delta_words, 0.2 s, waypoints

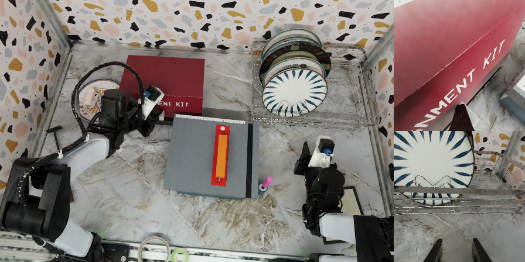R 359 795 330, 16 24 96, 99 -5 -16, 34. L -110 783 440, 61 54 58, 68 3 -74, 0. Camera 887, 1 90 43, 100 -1 0

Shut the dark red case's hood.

R up 1 tipaway 0 open 1 L right 5 down 25 near 15 tipaway 1 tipright 2
